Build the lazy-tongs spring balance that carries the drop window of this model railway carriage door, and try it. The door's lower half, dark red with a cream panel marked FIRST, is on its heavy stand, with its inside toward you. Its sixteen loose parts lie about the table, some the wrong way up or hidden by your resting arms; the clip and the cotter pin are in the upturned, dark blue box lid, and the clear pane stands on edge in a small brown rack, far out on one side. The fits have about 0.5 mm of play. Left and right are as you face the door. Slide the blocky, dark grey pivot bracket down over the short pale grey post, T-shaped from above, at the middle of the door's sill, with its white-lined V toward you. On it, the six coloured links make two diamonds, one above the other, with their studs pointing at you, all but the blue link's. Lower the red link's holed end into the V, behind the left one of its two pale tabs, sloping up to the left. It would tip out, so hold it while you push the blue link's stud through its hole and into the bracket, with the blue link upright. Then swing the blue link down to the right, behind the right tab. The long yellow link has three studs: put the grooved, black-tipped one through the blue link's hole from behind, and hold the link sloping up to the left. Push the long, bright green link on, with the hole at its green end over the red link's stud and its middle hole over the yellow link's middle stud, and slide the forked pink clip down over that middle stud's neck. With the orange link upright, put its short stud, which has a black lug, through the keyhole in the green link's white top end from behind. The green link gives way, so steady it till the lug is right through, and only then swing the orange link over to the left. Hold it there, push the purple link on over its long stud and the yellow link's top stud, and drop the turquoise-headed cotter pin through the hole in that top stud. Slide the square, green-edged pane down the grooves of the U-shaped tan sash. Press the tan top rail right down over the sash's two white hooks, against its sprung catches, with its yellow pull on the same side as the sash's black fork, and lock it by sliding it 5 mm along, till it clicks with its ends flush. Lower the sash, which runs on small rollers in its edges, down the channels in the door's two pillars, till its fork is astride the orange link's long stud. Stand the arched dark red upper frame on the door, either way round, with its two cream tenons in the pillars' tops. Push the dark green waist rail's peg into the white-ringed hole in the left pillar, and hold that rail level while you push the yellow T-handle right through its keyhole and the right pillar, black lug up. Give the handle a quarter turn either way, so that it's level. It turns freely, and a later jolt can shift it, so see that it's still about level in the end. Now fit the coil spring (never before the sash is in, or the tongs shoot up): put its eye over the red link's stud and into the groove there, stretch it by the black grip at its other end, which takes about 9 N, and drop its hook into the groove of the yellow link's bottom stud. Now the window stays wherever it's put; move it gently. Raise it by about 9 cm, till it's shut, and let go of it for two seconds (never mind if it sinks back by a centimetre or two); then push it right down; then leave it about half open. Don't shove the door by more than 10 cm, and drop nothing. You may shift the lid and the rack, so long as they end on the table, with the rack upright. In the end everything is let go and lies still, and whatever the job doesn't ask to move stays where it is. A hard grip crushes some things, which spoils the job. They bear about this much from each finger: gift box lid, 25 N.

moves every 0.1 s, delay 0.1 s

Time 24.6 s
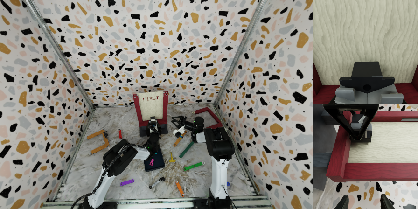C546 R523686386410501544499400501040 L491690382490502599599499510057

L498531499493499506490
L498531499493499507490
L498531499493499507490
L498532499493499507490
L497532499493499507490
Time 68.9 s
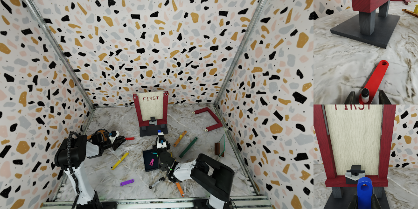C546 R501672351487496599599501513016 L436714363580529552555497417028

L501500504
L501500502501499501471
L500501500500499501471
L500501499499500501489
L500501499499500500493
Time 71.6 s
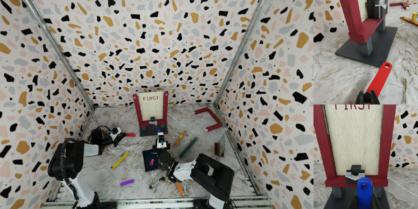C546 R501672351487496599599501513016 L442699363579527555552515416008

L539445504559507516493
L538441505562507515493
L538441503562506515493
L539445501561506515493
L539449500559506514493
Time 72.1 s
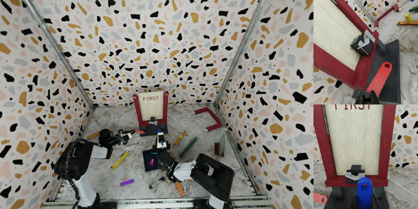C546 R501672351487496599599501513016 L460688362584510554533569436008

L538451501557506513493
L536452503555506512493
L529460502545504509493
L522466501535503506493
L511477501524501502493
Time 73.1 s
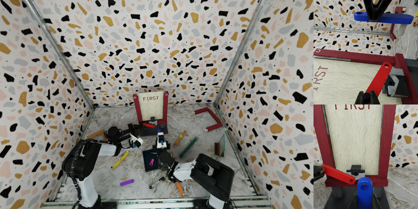C546 R501672351487496599599501513016 L477674362590493543511599493008

L500488502506500498493
L500491502505500498493
L500495501
hold
hold
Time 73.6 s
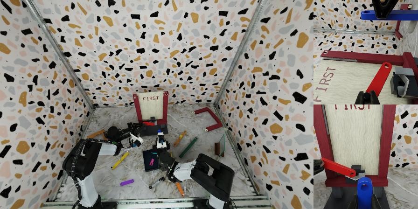C546 R501672351487496599599501513016 L477671363590489543512599500008

hold
hold
hold
L498502504
L496503508498499500493
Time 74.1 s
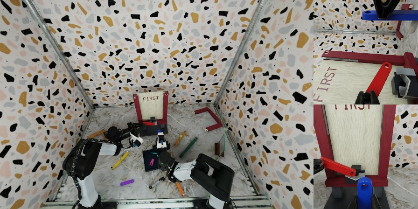C546 R501672351487496599599501513016 L477670363590488543513599500008

L496504514
L496505517
L496505515
L495506513
L496506511
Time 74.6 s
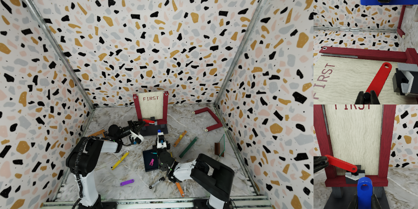C546 R501672351487496599599501513016 L477671368589488544514599500008

L497507512
L497507509
L497507508497501501493
L497506508497501501493
L497506509
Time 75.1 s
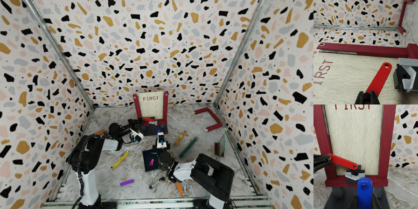C546 R501672351487496599599501513016 L477671371589487544514599501008

L497507508497501501493
L497507506497501501493
L497507504497501501493
L497506502498501501493
L498505501
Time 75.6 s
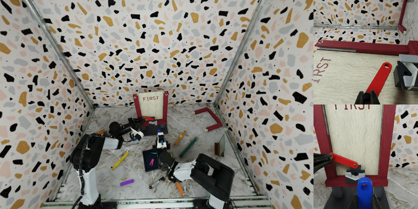C546 R501672351487496599599501513016 L476672374589487544514599501008

L498504501
L498504501
L498504501
L499504501
L500503500
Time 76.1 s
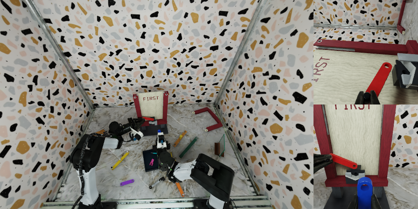C546 R501672351487496599599501513016 L476672374589488544514599500008

L500501500
hold
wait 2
L500500501
L499501502500501500493
L499503504500502500493
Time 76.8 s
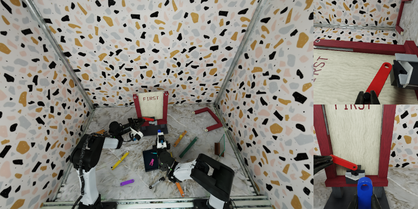C546 R501672351487496599599501513016 L476673374589489543513599499008

L499505505500503500493
L500507504
L501507502
L501505500
L501504500
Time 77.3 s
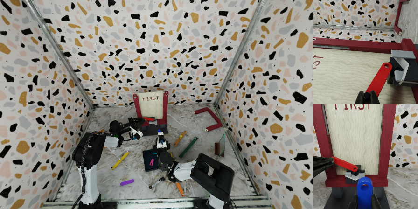C546 R501672351487496599599501513016 L476676376590489542513599498008

L500502500
L500502500
L500502500
L500502500
L500503499
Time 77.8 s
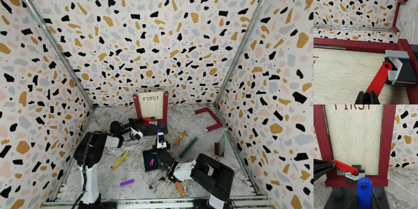C546 R501672351487496599599501513016 L476678376591490541512599497008

L500504499
L501505499
L501506498
L502504498
L502503498502501499493
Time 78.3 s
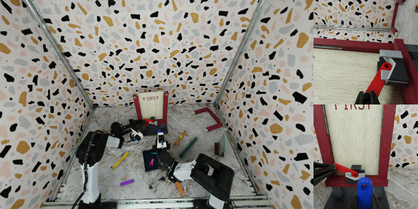C546 R501672351487496599599501513016 L476681376591490541513599497008

L502503498
L502502498
L501502498
L501502498
L501502498
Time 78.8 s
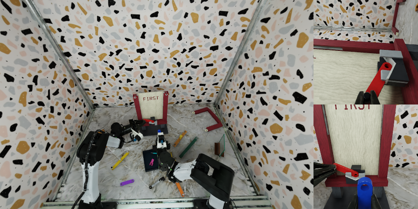C546 R501672351487496599599501513016 L476681376591488540513599499008

L501502498
L501502498
L501502499
L501502499
L501502499
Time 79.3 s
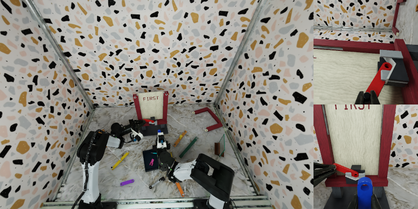C546 R501672351487496599599501513016 L476681376591488540513599499008

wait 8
R498501505
R495502510
R489504519501501500490
R483508527
R480513532
R481513531
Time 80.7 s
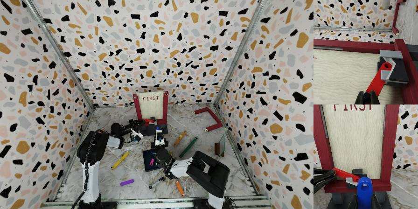C546 R498672356489495599599502511016 L476681376591488540514599499008

R486509522
R488510520
R488512518
R489512518
R490513517498499498490
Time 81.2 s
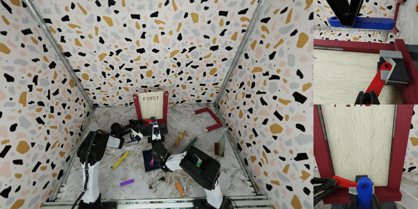C546 R494672364490493599599503511016 L476681376591488540514599499008

R492512515498499498490
R493511515
R494511512
R495512511498499498490
R495512511
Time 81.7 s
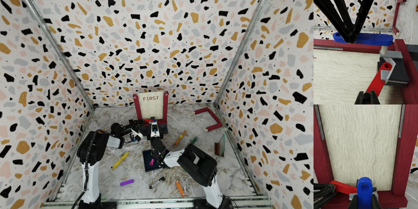C546 R492673369490494599599503510016 L476681376591488540514599499008

R495511511
R495511511
R495511510
R496511507
R496512506
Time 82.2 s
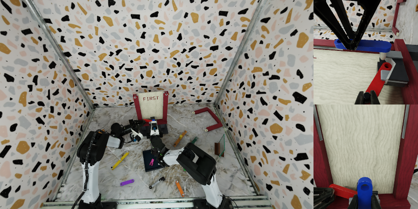C546 R492673371490494599599503511016 L476681376591488540514599499008

R497511505
R497511505
R497511504
R497510503
R498506502
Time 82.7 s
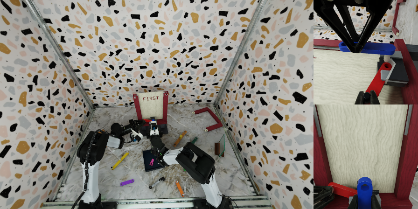C546 R491675372489495599599502511016 L476681376591488540514599499008

hold
hold
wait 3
R501499500501500500490
R501498500503501499490
R502498500504501499490
